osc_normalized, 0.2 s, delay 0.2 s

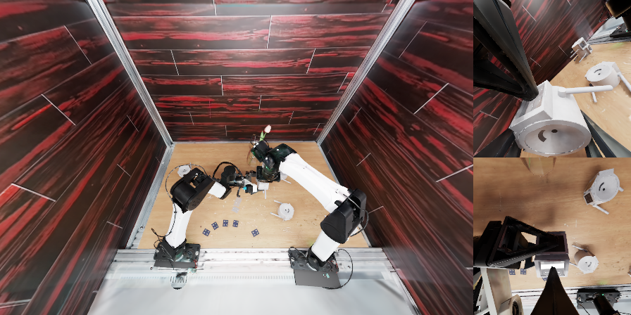R 297 -89 187, 18 1 -98, -3 -100 -2, 0. L 313 -84 134, 0 -100 -1, -69 1 -72, 72. Camera -58 26 795, 63 4 -78, 5 -100 -1

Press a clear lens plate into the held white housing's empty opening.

[0.015, -0.001, -0.085, 0.171, -0.008, 0.035, 1.00, -0.003, 0.002, -0.008, 0.008, 0.006, -0.003, 0.34]
